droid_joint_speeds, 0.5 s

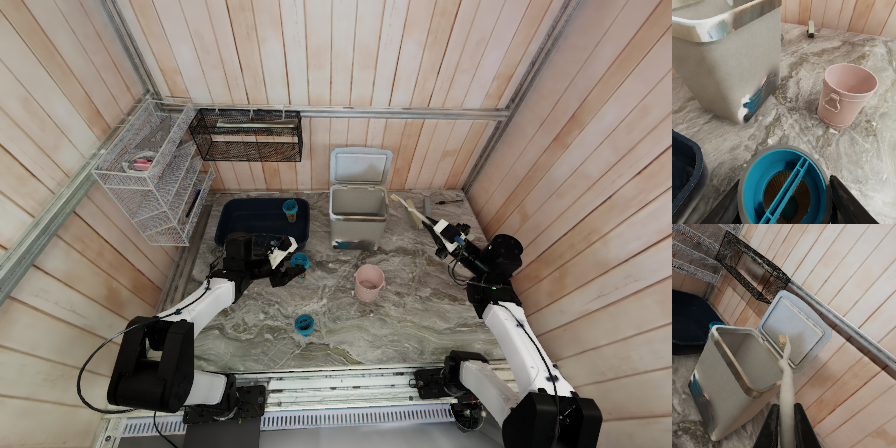R joints -10 54 35 22 -45 -33, 326 -243 315, 82 57 2, 47 -69 56, 9. L joints -11 83 43 3 52 30, 324 107 153, 32 -86 -39, -93 -36 2, 56. Camera -92 52 865, 61 -8 -79, -9 -100 3

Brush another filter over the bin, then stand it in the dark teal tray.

[0.35, 0.08, -0.13, 0.19, 0.42, 1.57, 1.00, -0.31, 0.19, 0.32, 1.11, -0.46, -1.40, 0.83]
